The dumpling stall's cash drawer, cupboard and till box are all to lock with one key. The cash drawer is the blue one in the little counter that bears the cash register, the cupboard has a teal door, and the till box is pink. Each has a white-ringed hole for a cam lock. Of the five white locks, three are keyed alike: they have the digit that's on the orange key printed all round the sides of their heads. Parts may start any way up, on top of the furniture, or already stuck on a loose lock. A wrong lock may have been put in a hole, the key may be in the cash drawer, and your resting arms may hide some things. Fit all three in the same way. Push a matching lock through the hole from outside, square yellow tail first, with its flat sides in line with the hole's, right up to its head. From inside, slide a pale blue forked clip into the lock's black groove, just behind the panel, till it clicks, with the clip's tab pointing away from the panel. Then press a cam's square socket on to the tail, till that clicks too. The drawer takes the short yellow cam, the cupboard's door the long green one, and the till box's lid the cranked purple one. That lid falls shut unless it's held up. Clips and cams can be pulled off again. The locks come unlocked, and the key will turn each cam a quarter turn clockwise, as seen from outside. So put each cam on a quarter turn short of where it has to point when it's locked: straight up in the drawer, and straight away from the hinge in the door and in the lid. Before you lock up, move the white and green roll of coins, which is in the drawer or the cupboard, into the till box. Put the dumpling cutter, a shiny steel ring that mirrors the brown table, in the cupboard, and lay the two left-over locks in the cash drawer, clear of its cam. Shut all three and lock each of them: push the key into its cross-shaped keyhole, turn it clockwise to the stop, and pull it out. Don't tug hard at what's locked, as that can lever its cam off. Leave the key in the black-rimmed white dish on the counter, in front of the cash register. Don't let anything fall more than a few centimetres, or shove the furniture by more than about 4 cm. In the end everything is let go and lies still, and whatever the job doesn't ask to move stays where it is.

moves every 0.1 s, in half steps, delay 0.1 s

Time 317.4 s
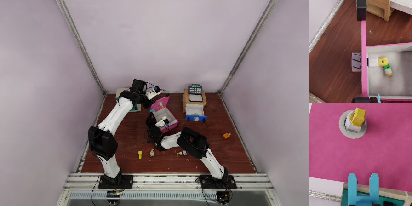C549 R493677380497489599512599511015 L496656389554569547548521415011

R519454528518502550490
R516460528514500540490
R515466521512498528490
R511470519508496518490
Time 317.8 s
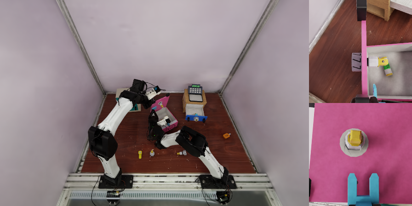C549 R496674383502484599496599516015 L496656389554569547548521415011

R506472515507496512490
R503476510505498509490
R502476508505498509490
R501476506505498509490
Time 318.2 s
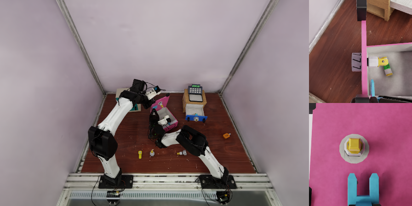C549 R496674384501484599493598516015 L496656389554569547548521415011

R501474506504498507490
R503476505504498507490
R503476505504500507490
R503476505505500504490
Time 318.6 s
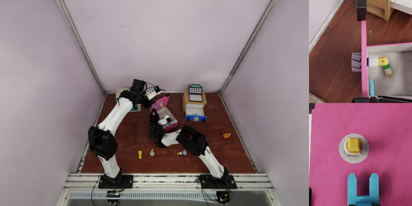C549 R496674385501484599492598516015 L496656389554569547548521415011

R501478502
R500478500
R500478500
R500480500
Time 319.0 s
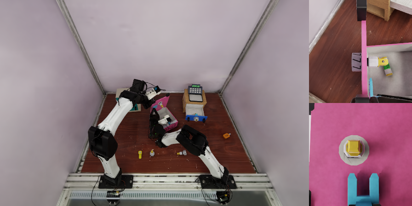C549 R497673385500483599492598517015 L496656389554569547548521415011

R500482500
R502488499
R502494499
hold
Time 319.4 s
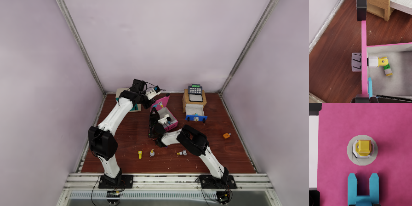C549 R497671385501482598490598518015 L496656389554569547548521415011

hold
hold
hold
hold
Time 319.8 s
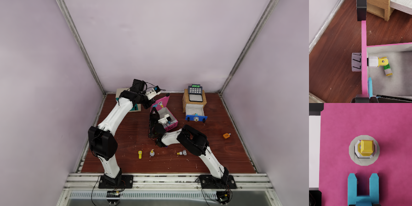C549 R497670385501481598490598519015 L496656389554569547548521415011

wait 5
R499490505503500505490
R498478513506502510490
R500478516506502510490
R503484517505502509490
R503496517
R506496518
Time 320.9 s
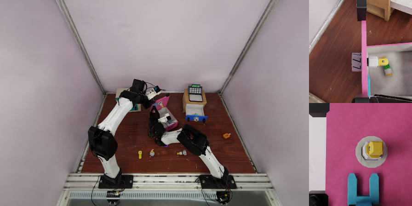C549 R497668386502480598488597520015 L496656389554569547548521415011

R507500517502500503490
R509506516501500502490
R509512516500500500490
R510518513499500498490
R511518515
R511518515
R508518514
R507516512
R507516512
R506516510
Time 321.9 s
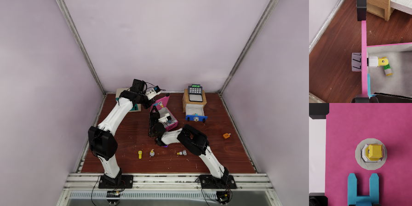C549 R498668386502480598488597520015 L496656389554569547548521415011

R503516510
R502514508
R502514508
R493506495497502499490
R481500483496506500490
R483500482496506500490
R480502477497506499490
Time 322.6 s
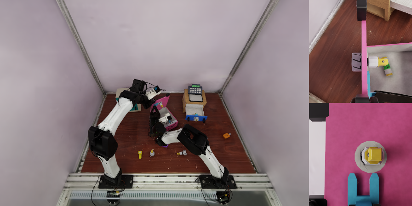C549 R498668387504480598488597520015 L496656389554569547548521415011

R474504471
R474510476
R476518482498500501490
R487524494
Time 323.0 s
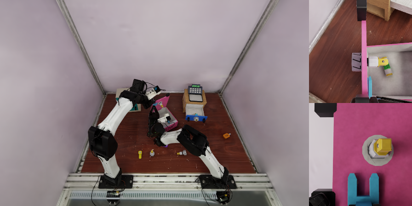C549 R496666385504479598487597521015 L496656389554569547548521415011

R495530499496502498490
R499534503495500496490
R500536504494500494490
R500538504494498494490
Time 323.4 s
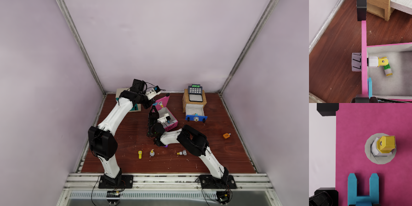C549 R497666385505479598487597521015 L496656389554569547548521415011

R501538506494498494490
R497536502494496494490
R492530498495496496490
R491528496495496496490
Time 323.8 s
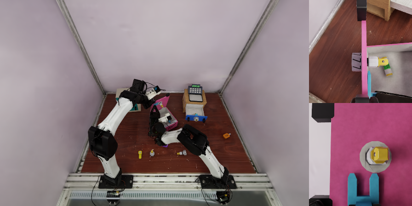C549 R498667386504479598488597521015 L496656389554569547548521415011

R490526494495498496490
R490526494495498496490
R490526494495498496490
R490524494495498496490
R491524496
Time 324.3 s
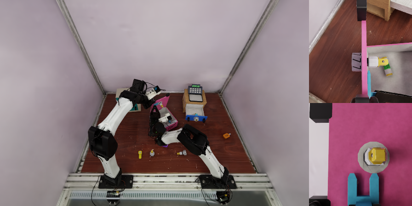C549 R498668387504480598488597520015 L496656389554569547548521415011

R495520499
R497516499
R497512499
R499506498
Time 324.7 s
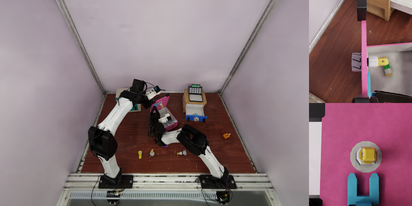C549 R498670387503481598489598519015 L496656389554569547548521415011

hold
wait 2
R498500501
R499500503502500503490
R501500506
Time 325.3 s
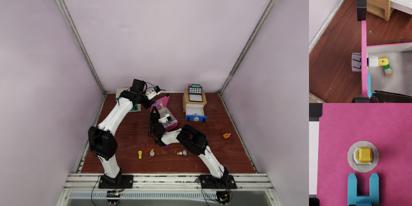C549 R498671387503482598490598519015 L496656389554569547548521415011

R505496509
R505490509
R504486507
R503488505
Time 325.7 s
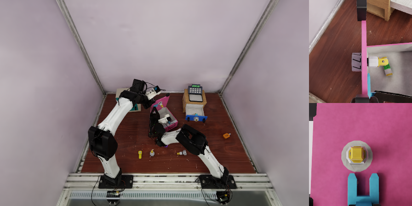C549 R497672387503482598490598518015 L496656389554569547548521415011

R503486505
R504486507
R503486505
R502488503
R502488503
R502488503
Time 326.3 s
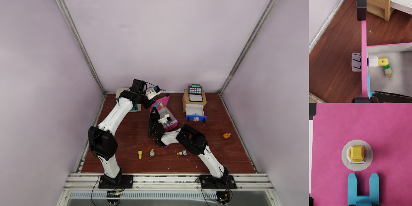C549 R497672387503482598490598518015 L496656389554569547548521415011

R502490503
R501492502
R500494500
R500496500
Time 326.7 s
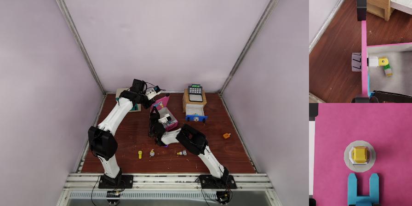C549 R498671387503481598488597519015 L496656389554569547548521415011

R500496500
R500496500
R500496500
R500496500
R500496500
R500496500
R500496500
R500496500
R500496500
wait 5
R502496499
R504494500
R504494500
R505494501
R505494501
R505494501
R505494501
R505494501
R505496501
R505496501
R504496500
R504496500
R504496500
R504496500
R504496500
R503496501
